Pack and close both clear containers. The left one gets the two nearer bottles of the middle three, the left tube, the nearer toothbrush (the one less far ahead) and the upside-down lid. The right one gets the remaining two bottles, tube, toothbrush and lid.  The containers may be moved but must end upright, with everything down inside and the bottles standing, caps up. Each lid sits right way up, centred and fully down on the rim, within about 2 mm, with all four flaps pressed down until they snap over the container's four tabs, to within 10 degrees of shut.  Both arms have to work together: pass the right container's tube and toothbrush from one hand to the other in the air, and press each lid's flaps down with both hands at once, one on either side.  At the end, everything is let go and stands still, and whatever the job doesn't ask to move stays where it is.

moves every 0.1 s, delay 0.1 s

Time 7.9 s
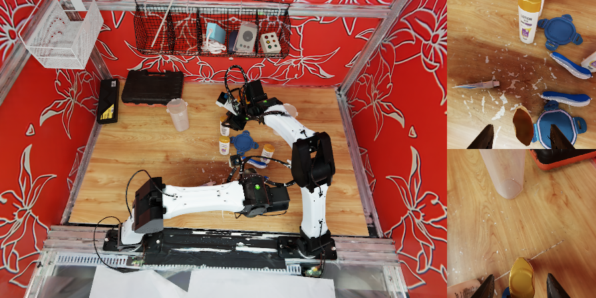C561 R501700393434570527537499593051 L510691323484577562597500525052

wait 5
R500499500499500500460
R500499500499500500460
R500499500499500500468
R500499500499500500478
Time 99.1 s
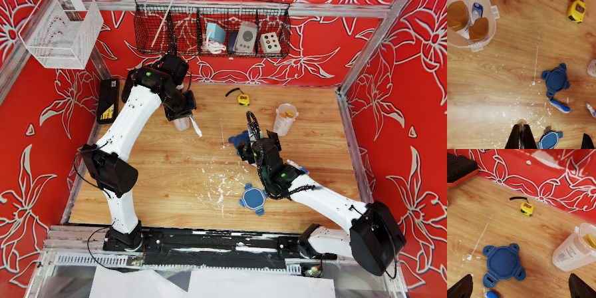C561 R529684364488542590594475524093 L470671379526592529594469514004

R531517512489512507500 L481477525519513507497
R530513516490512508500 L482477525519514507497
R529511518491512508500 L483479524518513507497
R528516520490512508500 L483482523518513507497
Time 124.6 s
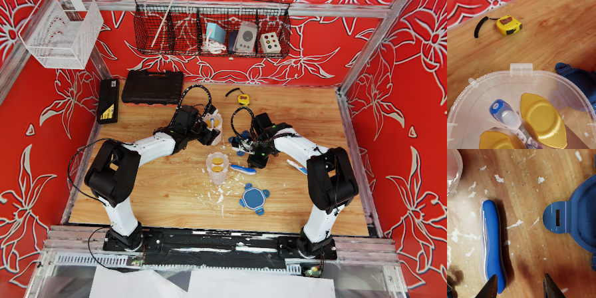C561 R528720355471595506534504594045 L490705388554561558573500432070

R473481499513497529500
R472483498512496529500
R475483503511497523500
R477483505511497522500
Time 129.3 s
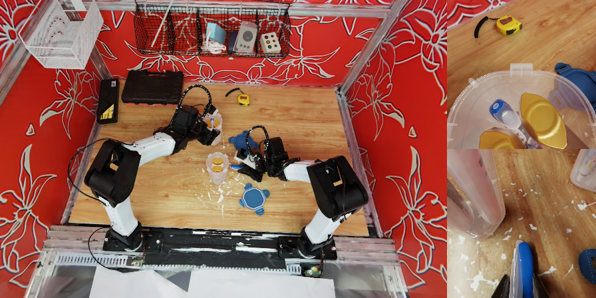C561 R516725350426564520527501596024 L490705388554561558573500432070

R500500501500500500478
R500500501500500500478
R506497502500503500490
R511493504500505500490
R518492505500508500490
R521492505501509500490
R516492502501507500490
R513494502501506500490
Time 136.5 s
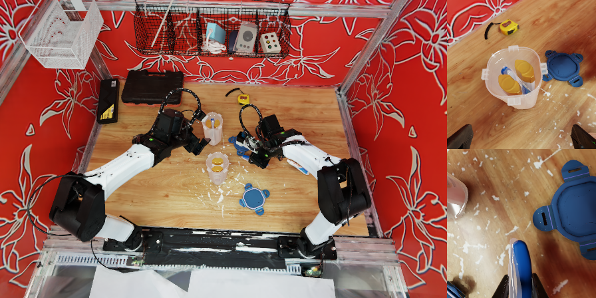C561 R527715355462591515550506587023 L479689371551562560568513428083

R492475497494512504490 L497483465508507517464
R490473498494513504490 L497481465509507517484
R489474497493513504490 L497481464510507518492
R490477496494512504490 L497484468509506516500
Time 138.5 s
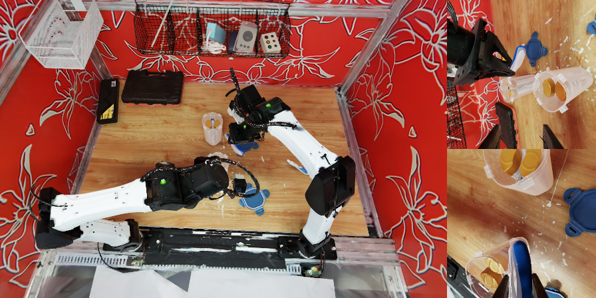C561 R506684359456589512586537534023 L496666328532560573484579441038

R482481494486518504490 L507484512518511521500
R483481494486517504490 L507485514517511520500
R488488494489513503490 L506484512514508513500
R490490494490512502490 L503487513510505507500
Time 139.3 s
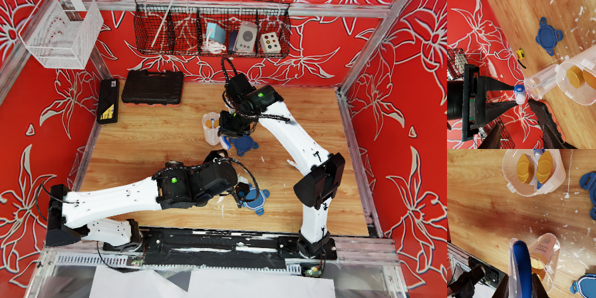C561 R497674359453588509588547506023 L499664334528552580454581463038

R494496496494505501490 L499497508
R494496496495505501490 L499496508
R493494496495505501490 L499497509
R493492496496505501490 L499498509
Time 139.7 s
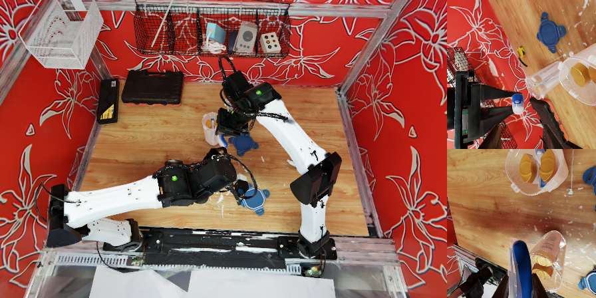C561 R496673359453588508588547500023 L499664336527552581453581464038

R494494497497504501490 L500497506
R497498497497502501490 L500496504
R499500497497502500490 L500496502
R499500498 L500497502
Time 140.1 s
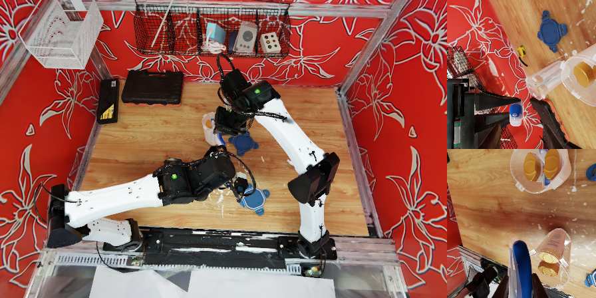C561 R494671358452588508588548497023 L498665338527551581453581465038

L499496502
R498500499 L499496502
L499496501
L499496500
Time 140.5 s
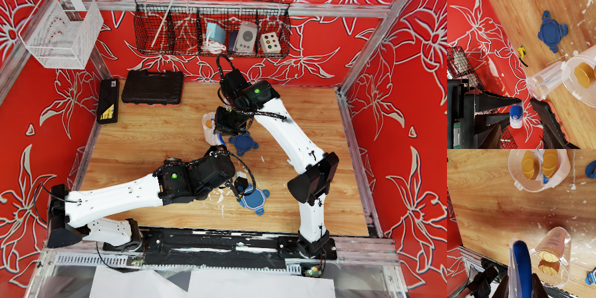C561 R494671358453588507588548495023 L499665338528551581454581465038

L499496500
L499496500
L499497500
hold
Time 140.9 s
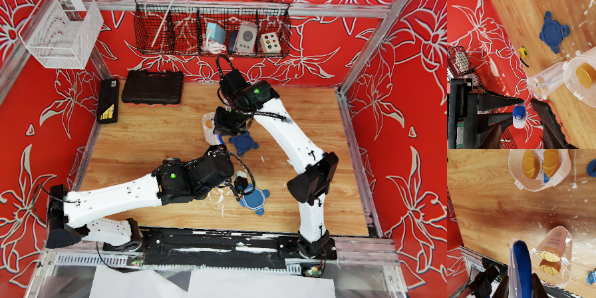C561 R494671358452588507588548494023 L498664338529551581455582465038

hold
hold
L501502504503495504500
L502503508506491507500
L504505511506490508500
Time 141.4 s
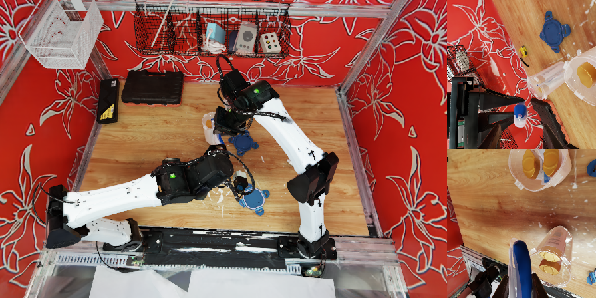C561 R494671358452588507588548494023 L498664339527550582455582465038

L505504513505492506500
L504500510505494503500
L501496509504496501500
L502496509503497501500
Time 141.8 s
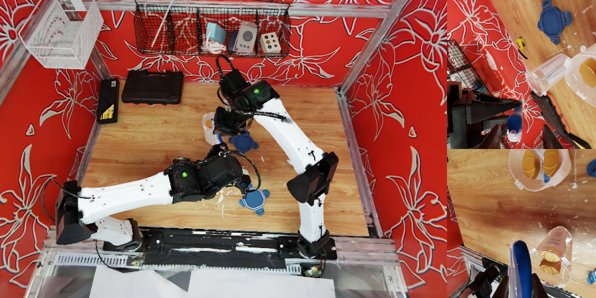C561 R494671358452588507588548494023 L499667342519549585452580465038

L501499510502498501500
L500501511502498501500
L501501508
L502503505
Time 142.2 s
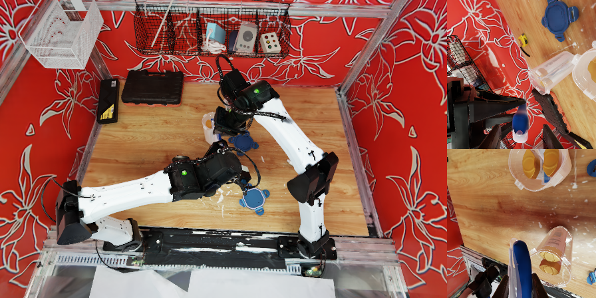C561 R494671358452588507588548494023 L499666344518547586453581466038

L502504502
L502505502
L501506502
L501506502
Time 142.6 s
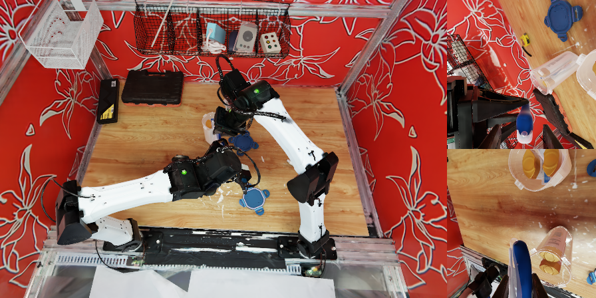C561 R494671358452588507588548494023 L499665344519546587453582466038

L501506502
L500505501
L500502501
hold
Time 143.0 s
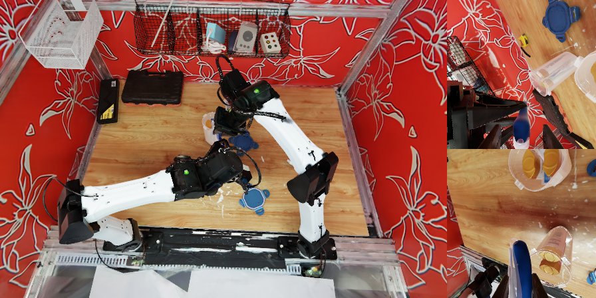C561 R494671358452588507588548494023 L499667345518547586452581466038

hold
hold
hold
L499499500500499500462
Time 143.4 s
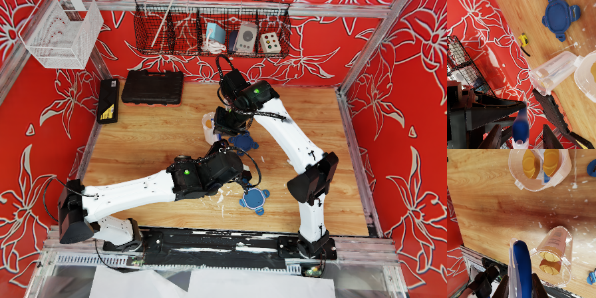C561 R494671358452588507588548494023 L499667345517547587452581466038

L500499500500500500462
L500500500499500500484
L500499500499500500485
L500500500499500500485
L500499500499500500485
hold
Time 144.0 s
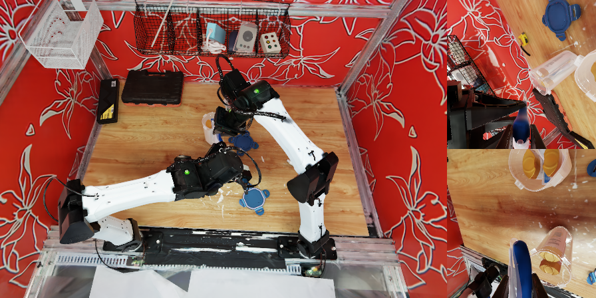C561 R494671358452588507588548494023 L499667345517547587452581466015

hold
hold
hold
hold
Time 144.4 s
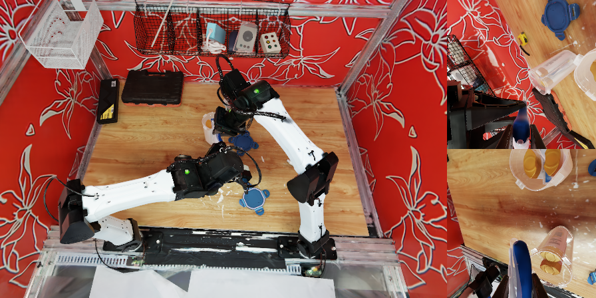C561 R494671358452587507587548495023 L499667345517547587452580466015

R501500500501500500522
R501500500501500500522
R501500500501500500519
L502499499
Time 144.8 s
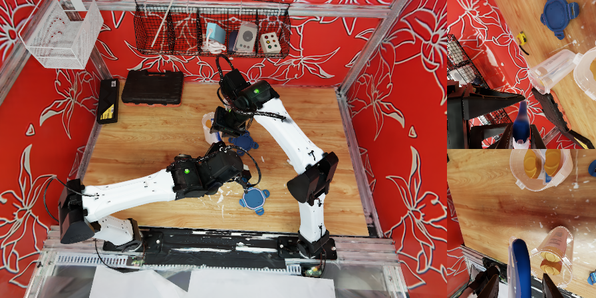C561 R494671358452587507587549495043 L499667345516548587451580465015

L502499499
R501498500 L502499499
R505490499 L504497492
R509483499 L505495485
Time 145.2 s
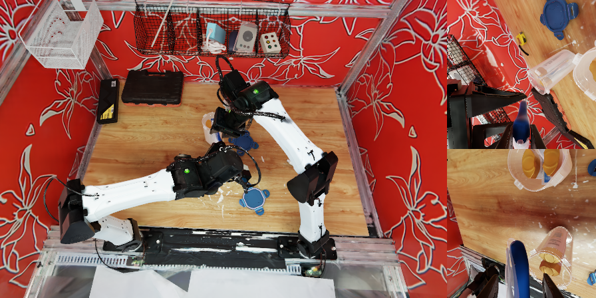C561 R494672358452588507588548494043 L499667345516548586451580465015

R513479498502498500500 L505494482494497495490
R517478498503496499500 L504494481489494492490
R529492497505492497500 L500496486484491490490
R541504497507490495500 L497503487480490490490
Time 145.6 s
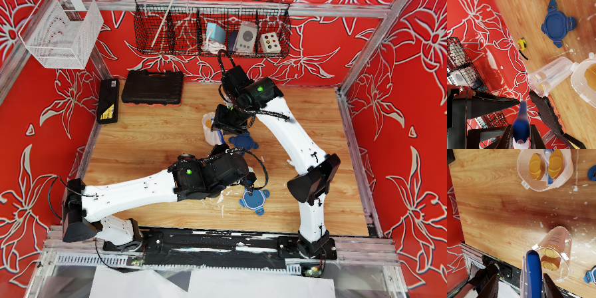C561 R495667357452587508587549500043 L502663341518551584458581460015

R548512497509488495495 L494509488480491492490
R546509500513487497495 L494512489481492493490
R543509503514486498500 L492511492483492494490
R527504506512489500500 L493509495487494496490
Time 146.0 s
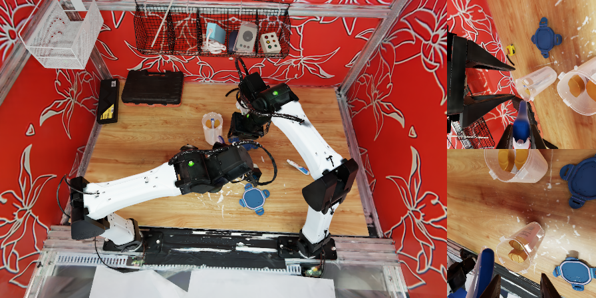C561 R510673355457590507590542511039 L503662338519563575470577443015

R526506507511489500500 L495508495488495496490
R529510506511489500500 L496507496487495496490
R538515503511488498500 L497505496486494495490
R530507503510491500500 L497504497489495496490
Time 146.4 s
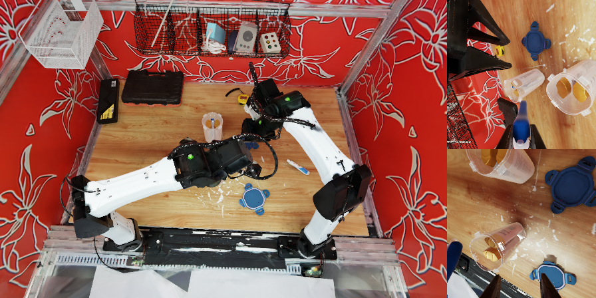C561 R520678355458590510589539523039 L502663338518571568477571433015

R527505505511489500500 L496505496489494496490
R529509505511487499500 L496506495488494496490
R536515503510486498500 L497505496486493495490
R529510503508489499500 L497505497489494496490
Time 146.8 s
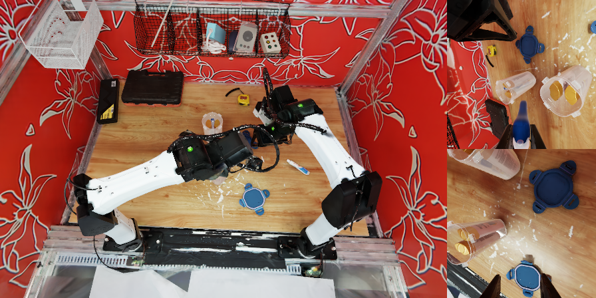C561 R530683355460591513588534535039 L502662338519576562485565425015

R527509503509487499500 L497505496488494496490
R528510503510485498500 L497506496487494496490
R534515501510484497500 L497505497486493495490
R526510501508488499500 L497505496489495496490
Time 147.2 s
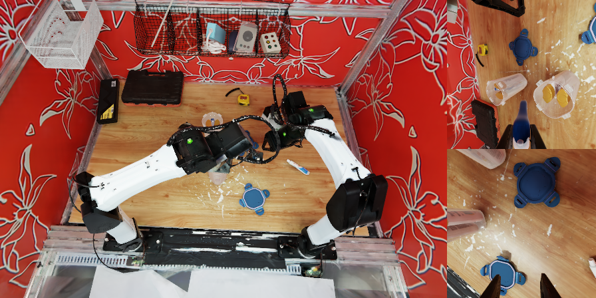C561 R541689355462591515584527546039 L502662338520581555494557418015

R526511502508487499500 L497505495488495496490
R527512502509486499500 L498505495487495496490
R533517501509485498500 L498504498486494495490
R526512501507488499500 L497505497489495496490
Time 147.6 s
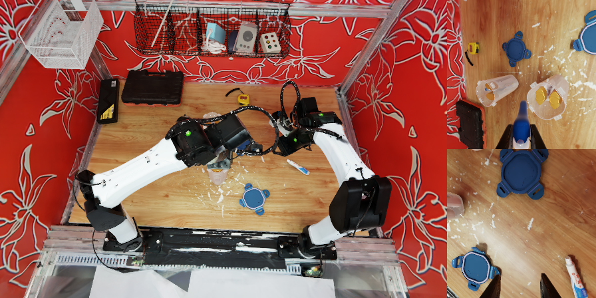C561 R551695355464592516579521557039 L503661338523585547502548412015

R524512502508487499500 L497506496488496496490
R525514502509486499500 L498506496487496495490
R531520500509486499500 L499505498486495493490
R524514501508489500500 L499505498489496495490
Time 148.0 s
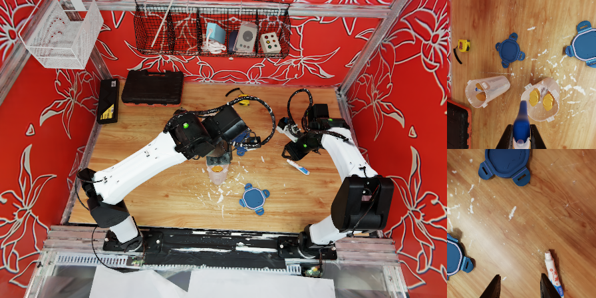C561 R561702355466592518573514567039 L502661339525588540510539408015

R520513502509488500500 L499506497487497494490
R517514503509487501500 L500505496486497493490
R518516501508488501500 L500505498486497493490
R513511501506491502500 L500505497489498495490
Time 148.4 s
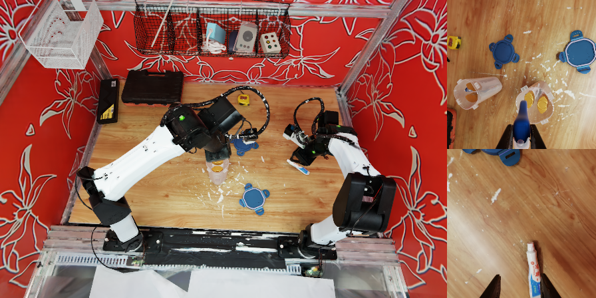C561 R569707355468592521566506575039 L502662341530590532517528405015

R506512502505492502500 L501505496488498494490
R500514501503493503500 L501505496487498494490
R500516499502495503500 L500504498487498493490
R500516499501496504500 L501504498488498494490
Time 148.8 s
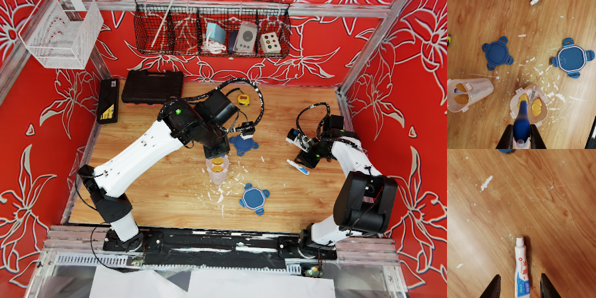C561 R573711356469592525560499580039 L502662341535591524522517404015

R499514499500498504500 L501504496490499495490
R498512500499499504500 L502504496491500495490
R497512499498500505500 L501504496491500495490
R497512498498500505500 L501505498491500496490
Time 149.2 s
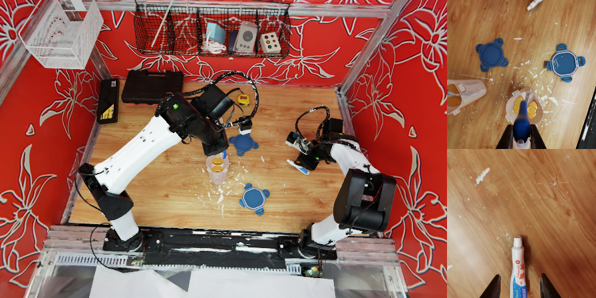C561 R574714356469592526558496582039 L501662342539590518525509403015

R497512497497500505500 L501505498492500497490
R497508496497501505500 L502505497494500498490
R497505497498501505500 L501504495495501499490
R496504496497501505500 L501502495497501499490
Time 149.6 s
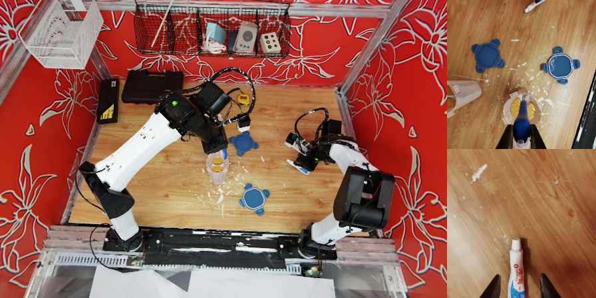C561 R574717356469592526557496582039 L502663343542590514526503404015

R496504496497501505500 L500503496497501500490
R497503496497501505500 L499503496
R497503496497501505500 L499503496
R498502496497501503500 L499503497
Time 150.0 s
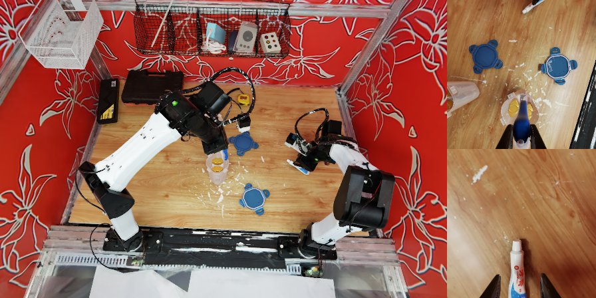C561 R573717356467591526557497582039 L502663342543590513526502403015

R497501496498501502500 L499503499
R498501497 L499502499
R499501498 L499502500
L500502500
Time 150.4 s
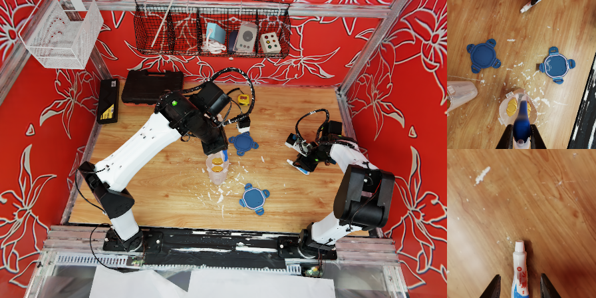C561 R573718356465590525558500582039 L502663342542590512525500403015

hold
hold
hold
hold
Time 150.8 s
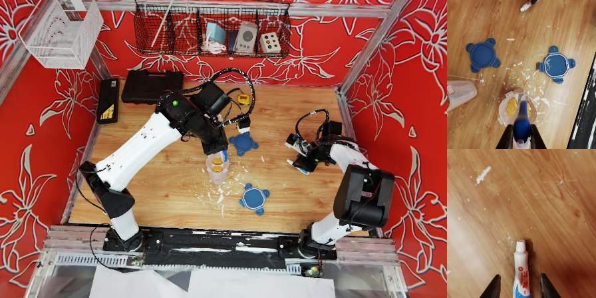C561 R573718356465590524558500581039 L502663342542590511525500403015

hold
L501503500499498499490
L502506500498496499490
L502506500499496499490
L502504501500497498490
L503502501501498497490
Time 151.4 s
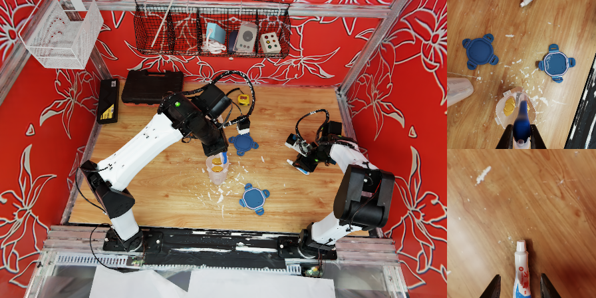C561 R573718355465590524558501581039 L502666342541591510528498404015

L502500500502498497490
L502499500502499497490
L502497500503500496490
L502495500504500496490
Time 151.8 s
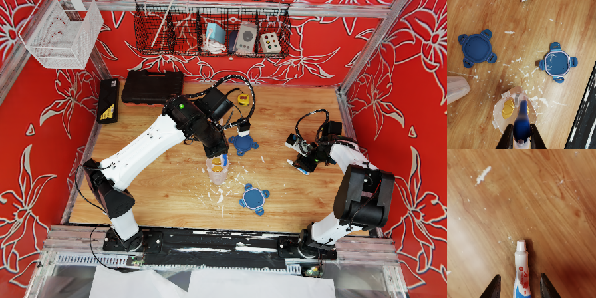C561 R573718355465590524558501581039 L502670342539592509529496404015

L501495499504500496490
L501494499504500496490
L501492499504500496490
L501494499504500496490
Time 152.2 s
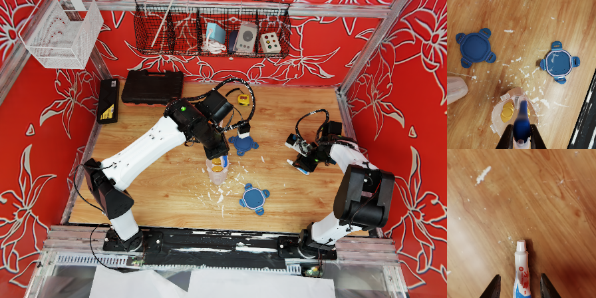C561 R573718355465590524558501581039 L502673342539591509529496404015

L501497499503500497490
L500498498503500497490
L499500498
L499503498
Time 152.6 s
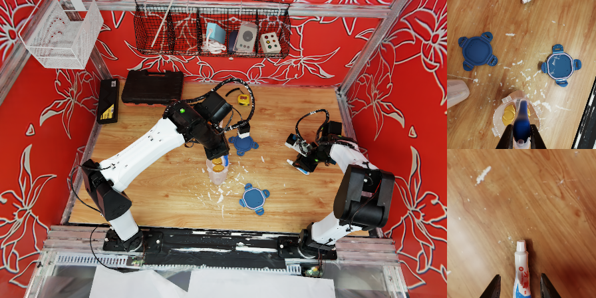C561 R573718355465590524558501581039 L503673342542590510529498404015

L499504498
L499507498
L500500500
L500500500500500500490
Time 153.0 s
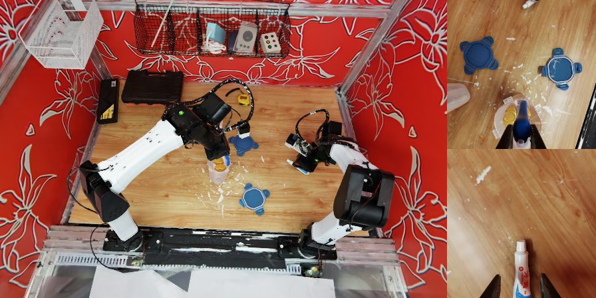C561 R573718355465590524558501581039 L504673343544589512529499404015

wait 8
L497499498
L495497497
L493494497
L492490498
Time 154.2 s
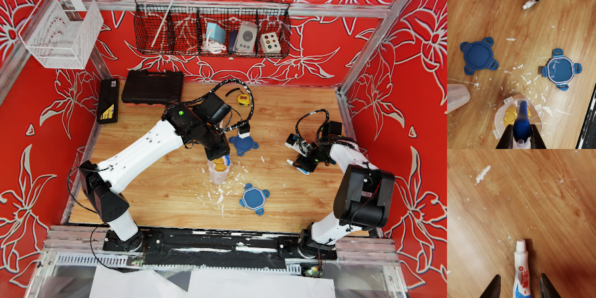C561 R573718355465591524558501581039 L503673343544589512529498404015

L493490498
L496491498
L499492499
L501492500
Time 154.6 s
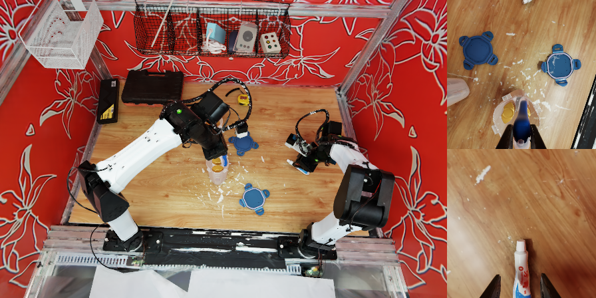C561 R573718355465591524558501581039 L501673342542590510530497405015

L501492500
L501492500502501498490
L501492500502501498490
L501492500502501498490
L501493501
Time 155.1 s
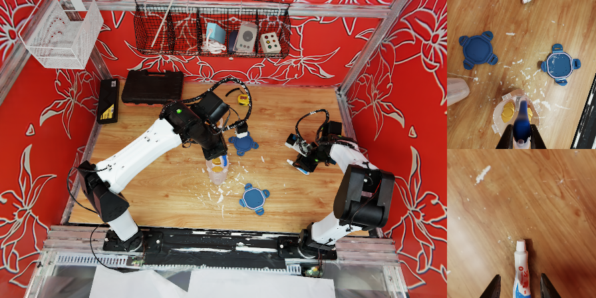C561 R573718355465591524558501581039 L501672342542590510529497404015

L501494500
L501496500
L500496500
L500497500
L500497500
L500497500
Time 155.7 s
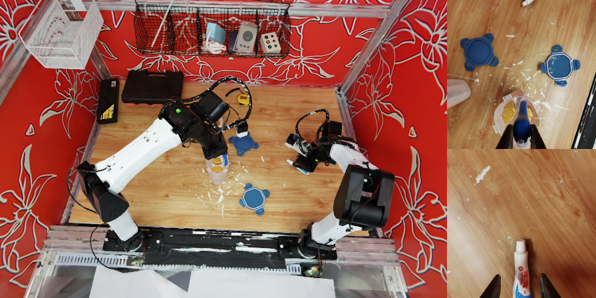C561 R573718355465591524558500581039 L501671342543590511529498404015

hold
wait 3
L501502503504499502490
L501504506507498504490
L501505505507498504490
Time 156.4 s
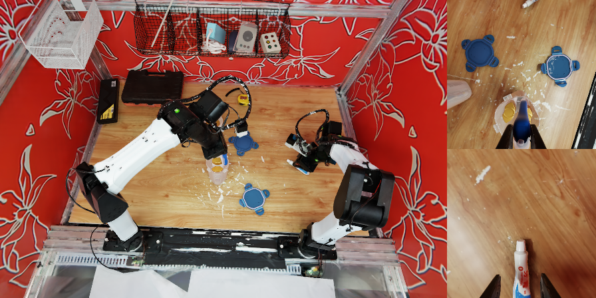C561 R573718355465591524558500581039 L501670343544589512529499404015

L500508503505499503490
L501512500
L501514498501500502490
L501515498
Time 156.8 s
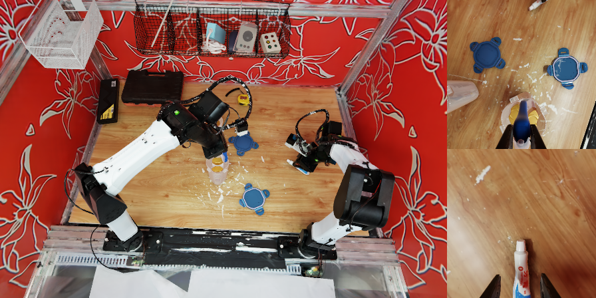C561 R573718355465591524558500581039 L502671344543589517530503405015

L501515498
L501514499
L501514499
L502514499
